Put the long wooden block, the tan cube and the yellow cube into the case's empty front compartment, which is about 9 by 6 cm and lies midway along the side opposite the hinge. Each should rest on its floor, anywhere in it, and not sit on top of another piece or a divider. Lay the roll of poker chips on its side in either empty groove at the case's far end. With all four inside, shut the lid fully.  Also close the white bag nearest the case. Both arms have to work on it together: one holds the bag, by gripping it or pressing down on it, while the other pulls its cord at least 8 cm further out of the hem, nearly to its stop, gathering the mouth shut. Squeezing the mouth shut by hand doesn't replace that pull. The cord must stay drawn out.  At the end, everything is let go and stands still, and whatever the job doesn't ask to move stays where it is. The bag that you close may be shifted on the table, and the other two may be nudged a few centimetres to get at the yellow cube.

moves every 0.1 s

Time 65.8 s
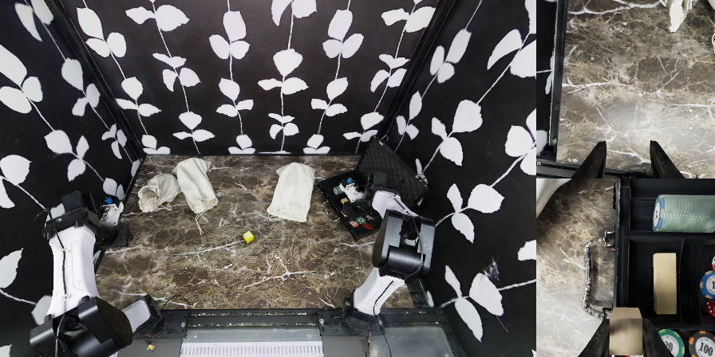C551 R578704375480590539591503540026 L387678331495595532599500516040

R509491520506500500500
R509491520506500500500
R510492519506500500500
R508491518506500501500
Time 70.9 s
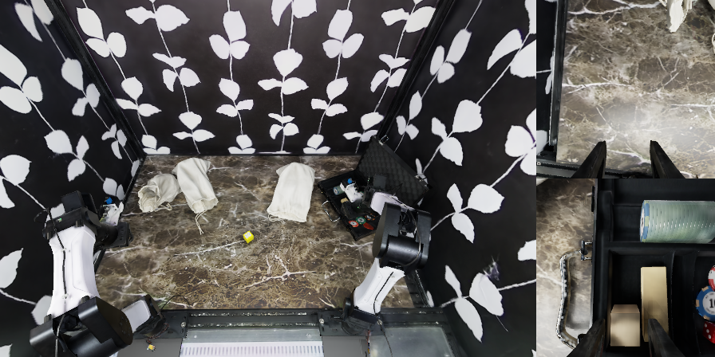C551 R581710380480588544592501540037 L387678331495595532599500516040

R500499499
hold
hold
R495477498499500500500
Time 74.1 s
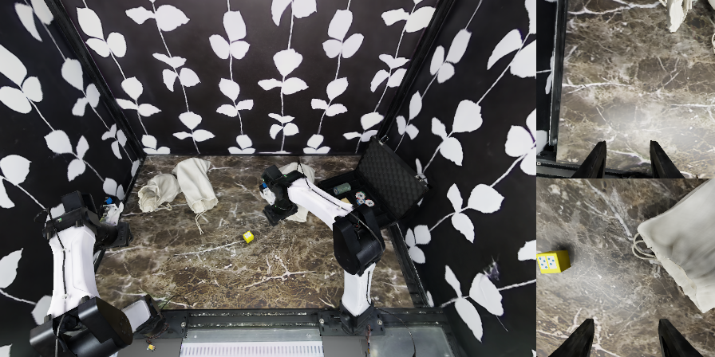C551 R509695358489599509582504557056 L387678331495595532599500516040

R472506488495499494500
R474508488495499494500
R474508488495499493500
R469509488494498492500
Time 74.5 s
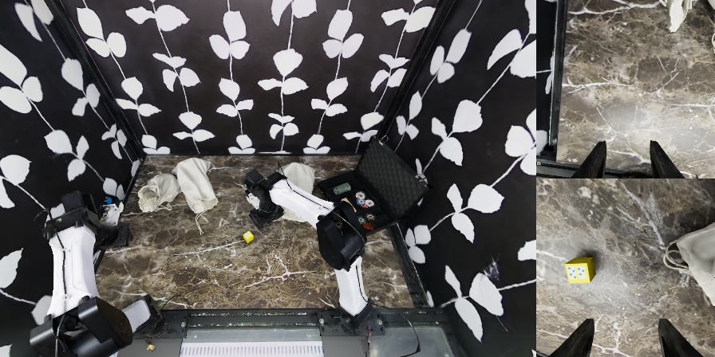C551 R496697355493600504580503560056 L387678331495595532599500516040

R474509488495498493500
R480509488496499494500
R488509489496500494500
R488509493497500495500
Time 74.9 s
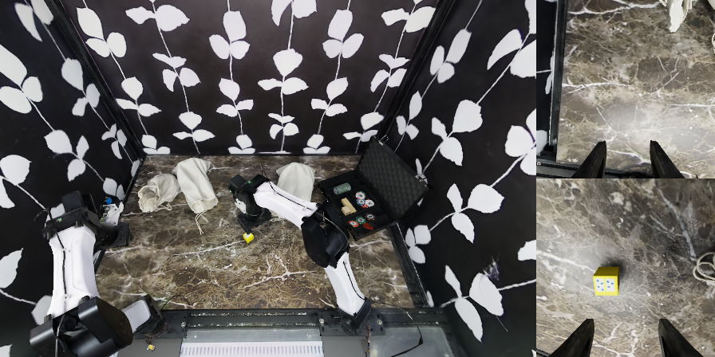C551 R487700352496600501579502561056 L387678331495595532599500516040

R488509493498500495500
R490508493498499495500
R492506494499499496500
R494505496499499496500
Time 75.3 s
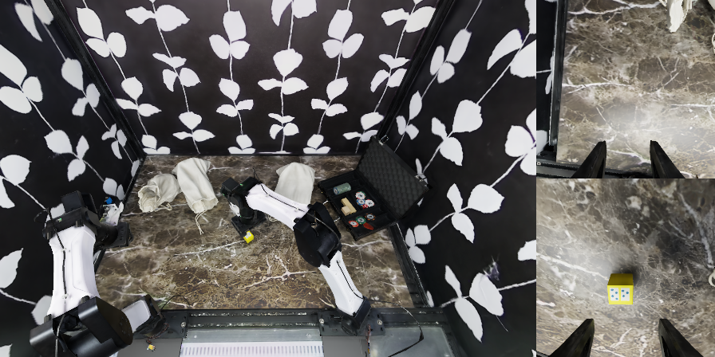C551 R483702350498600500578502562056 L387678331495595532599500516040

R495506496499500496500
R495506496499500496500
R495507495499499496500
R497505495499499497500
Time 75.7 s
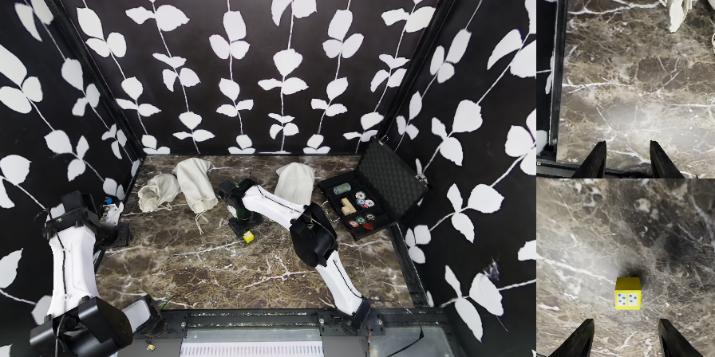C551 R481703350499600499579501562056 L387678331495595532599500516040

R499503497499499497500
R501502498
R501502498
R502503498499499497500
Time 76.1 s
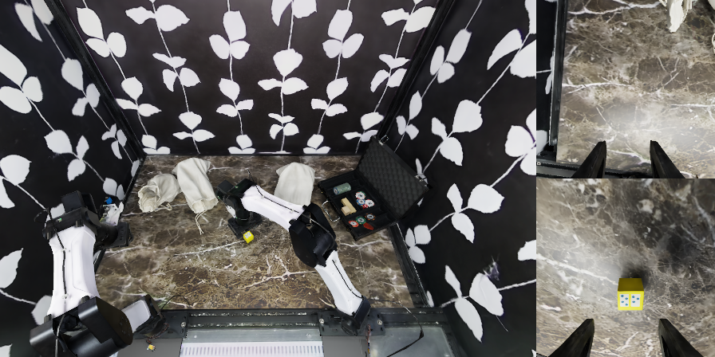C551 R480703349499600499579501562056 L387678331495595532599500516040

R502503498499499497500
R502503498
R501502498
hold
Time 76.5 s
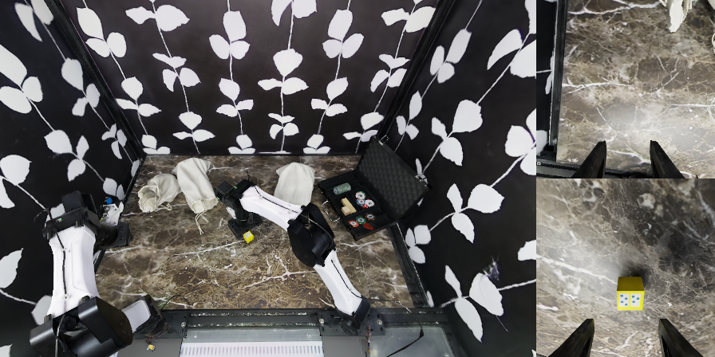C551 R481704349501600498578500562056 L387678331495595532599500516040

hold
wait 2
R501504504
R503508507
R502514507
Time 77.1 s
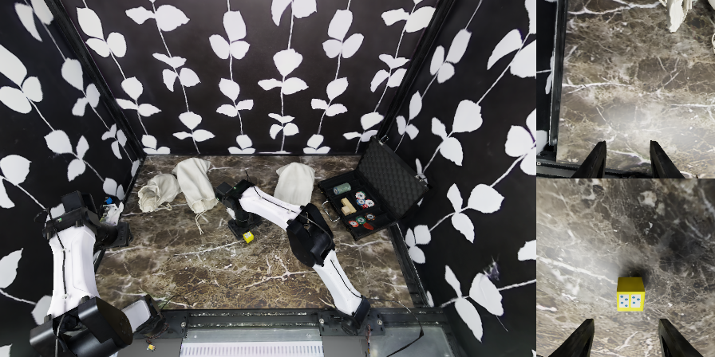C551 R481705349503600498578499563056 L387678331495595532599500516040

R501516505
R501517504
R502517503
R502514503
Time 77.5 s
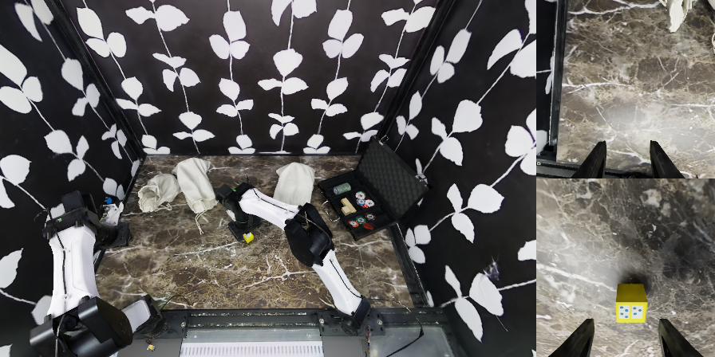C551 R481708349502600498578499563056 L387678331495595532599500516040

R502514503
R502513503
R502515503
R502514503
